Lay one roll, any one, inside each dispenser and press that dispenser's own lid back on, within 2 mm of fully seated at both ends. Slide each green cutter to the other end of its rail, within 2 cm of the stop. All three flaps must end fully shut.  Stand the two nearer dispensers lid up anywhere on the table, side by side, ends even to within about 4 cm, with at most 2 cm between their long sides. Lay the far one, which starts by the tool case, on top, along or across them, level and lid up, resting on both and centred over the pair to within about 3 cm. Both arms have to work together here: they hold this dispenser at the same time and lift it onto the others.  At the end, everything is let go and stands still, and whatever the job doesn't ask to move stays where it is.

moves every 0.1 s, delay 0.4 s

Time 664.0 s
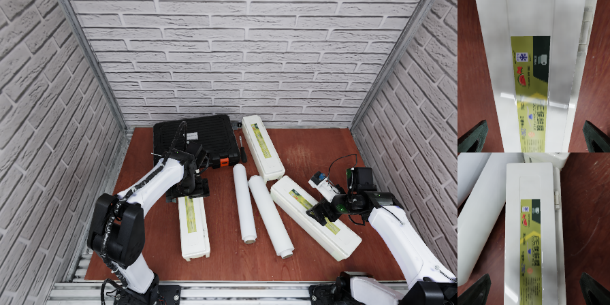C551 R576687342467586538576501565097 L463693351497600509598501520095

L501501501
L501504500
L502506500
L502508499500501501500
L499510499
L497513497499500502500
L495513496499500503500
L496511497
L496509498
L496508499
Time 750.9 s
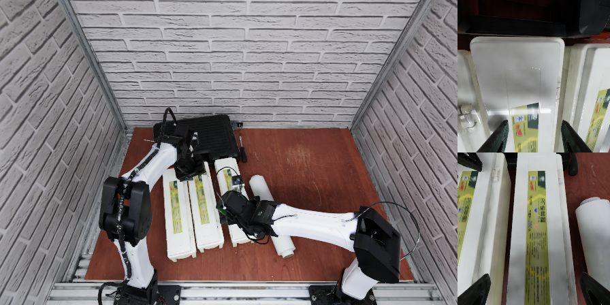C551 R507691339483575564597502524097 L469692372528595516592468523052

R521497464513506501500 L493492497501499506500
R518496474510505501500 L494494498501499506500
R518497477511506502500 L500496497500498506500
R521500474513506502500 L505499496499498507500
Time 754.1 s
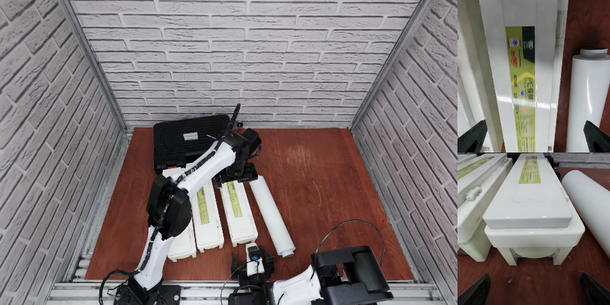C551 R515711310479538590597501523097 L503687362502599511597496523097

hold
hold
hold
hold
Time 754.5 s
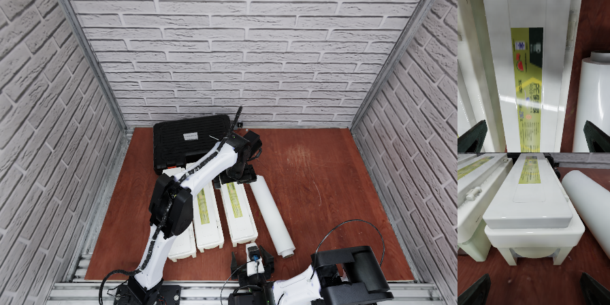C551 R515711310479538590597500523097 L502689362498599510597500523097

R496501506 L500507502
R493502512499500502500 L500514504501500499500
R492504518 L500522504
R491506520 L501525505
R490508519498498502500 L503522507503500497500
R488507518498497502500 L504521507503500497500
R489506514498497502500 L504516507503500497500
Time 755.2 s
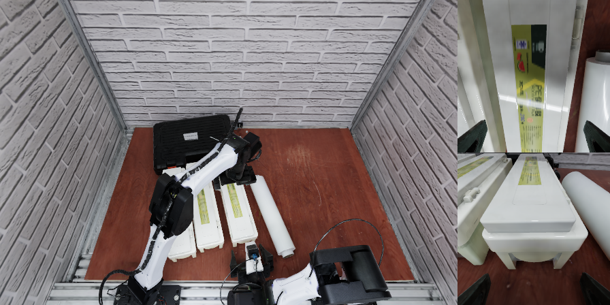C551 R515711313481537591598499521097 L502693361496600508597502523097

R490504510498497503500 L504512506503500497500
R491503504497496503500 L503506506502500497500
R493503500497496503500 L502503505
R494503499497497503500 L502500504
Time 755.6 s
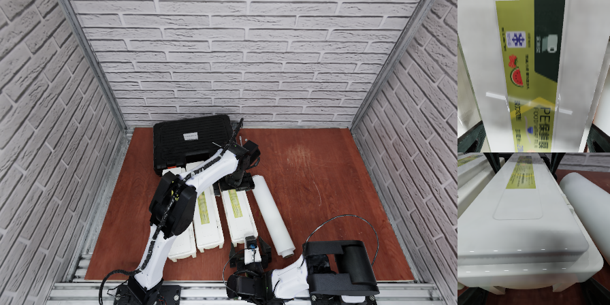C551 R515713320483536592598497519097 L501701361496600508597502523097

R494502498497497503500 L501500503
R495502498497498503500 L501500503
R495503498497498502500 L501499503
R496502499498498502473 L502499503501500498479
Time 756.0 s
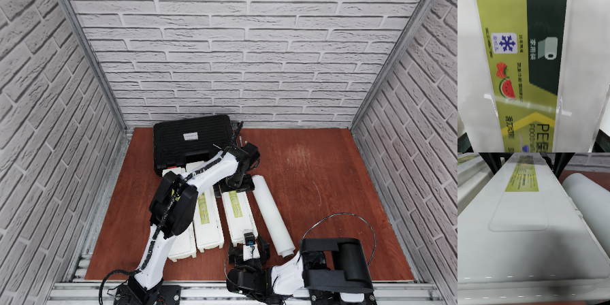C551 R514713322482536591598498520097 L502703362497600509597501523097

R497501499498499502473 L503499503501500498479
R498500500499499501485 L504497503502501492489
R499500500499500501487 L505494503503501487489
R499500500499500501487 L504491502504501481489
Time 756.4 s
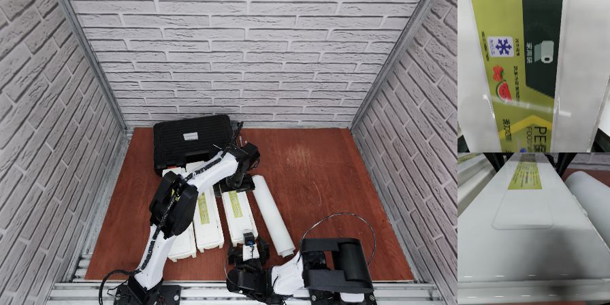C551 R513714321481538591598499521085 L502703362498600509597500523088

R499501500499500503487 L506489503505502477490
R499501500499501503490 L505488502505502480490
R499501499499501503490 L504490501503502484490
L502491500502501491490
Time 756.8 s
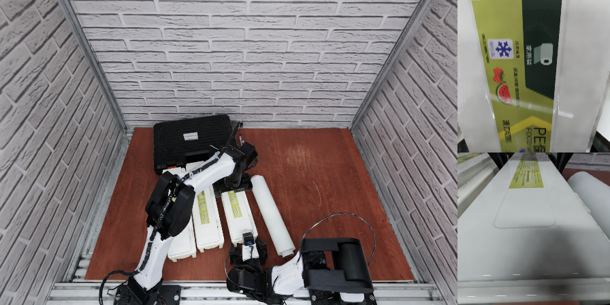C551 R513714321480537591597497522084 L501702362504599511597493524088

L501489499500501495490
L501487499500501499490
L501485498499501502490
L501484498499501505490
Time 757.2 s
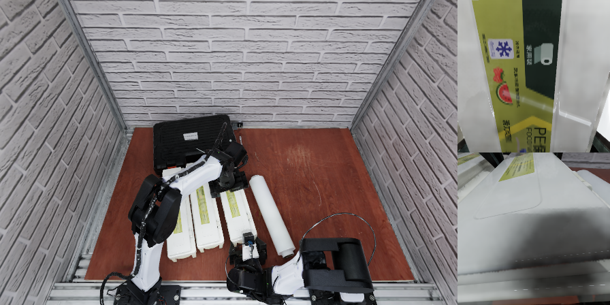C551 R513714321480538590598500522084 L501700362520597515595477523088

L501485498498501507490
L499491500498501508490
L499494500498501508490
L495495500499500508490
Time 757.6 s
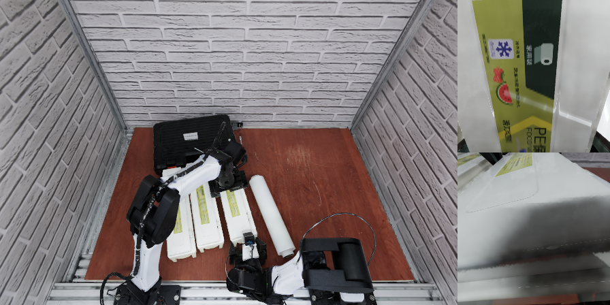C551 R513714321480538590598501521084 L501698362519597514595478523088

L493493502499500507490
R502501500 L491491503499500507490
R503502500 L490491504499500507490
R506499492500500497515 L487486501500501507490
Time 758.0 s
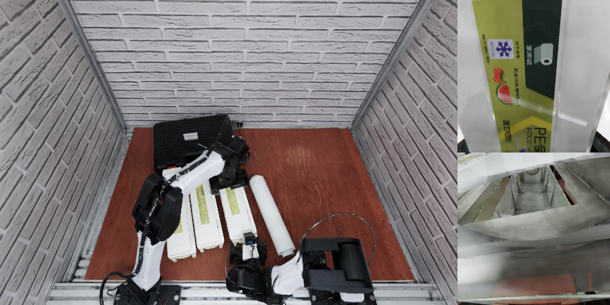C551 R513714321480538590598502521084 L500697362512599511596486523088

R510497483500500497515 L484482499499502507490
R512491472499500496511 L476473497499502507490
R511482467500500498500 L469465497500502507490
R509478477 L474471497500501505490
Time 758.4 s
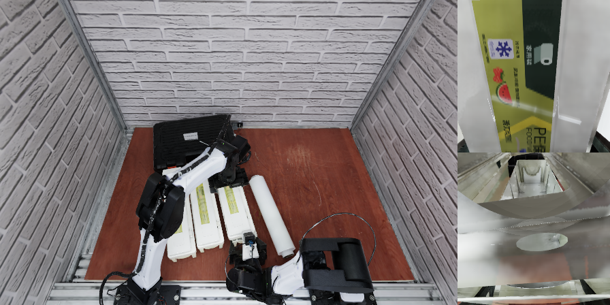C551 R513714321480538590598501521086 L498695363505599510597492524088

R510471490498503500500 L469470493502502503490
R513466500494503497500 L465467490503502501490
R509463501492502497500 L464468489504502500490
R506463504488501497500 L460472488503502500490
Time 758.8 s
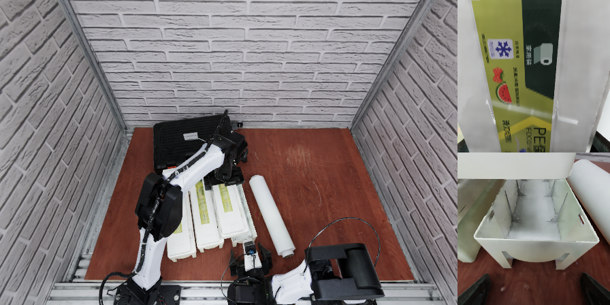C551 R514714311478544587597497525097 L491692362498600506597500524088

R507467506485499495500 L459478486503503500490
R509469508484498494500 L460481485502503501490
R511471513483496494500 L459480485502503500490
R513477517482494494500 L460479487503503499490
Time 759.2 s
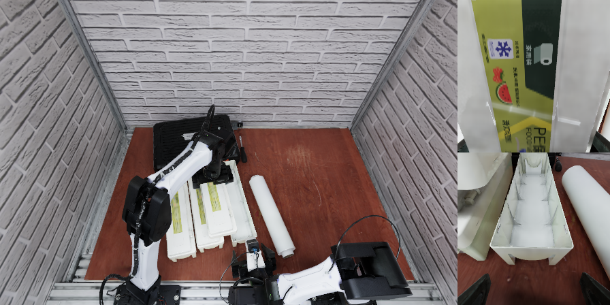C551 R516704310480550584597499523097 L480685360498600508597500524088

R513482518483494494500 L464481486502503500490
R515488521484492495500 L470483487502503500490
R515492525484491496500 L477485489501503500490
R517494528484490496500 L478487489501503499490
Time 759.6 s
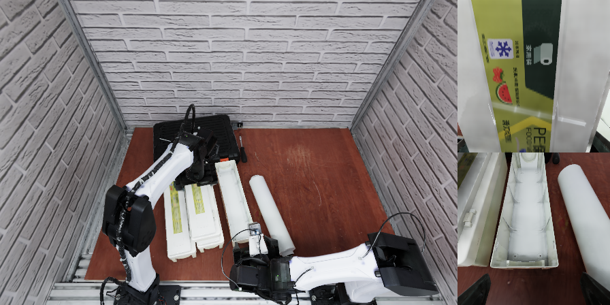C551 R519696316484566574598500521097 L467682355497600508597501524088

R517493530485490497500 L482488491
R514491529486489498500 L487489491
R512489527487490500500 L492489493502502499490
R506489519491490500500 L496491493
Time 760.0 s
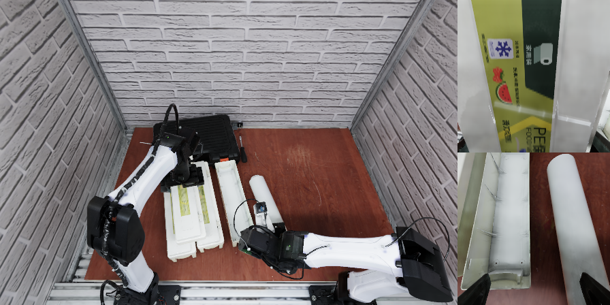C551 R528695326489579560598498521097 L457679353497600508597501524088

R503492515493491500483 L498492494
R503495513494492499483 L499492495
R504495514495494499490 L499491496
R504492515497495500500 L499491497
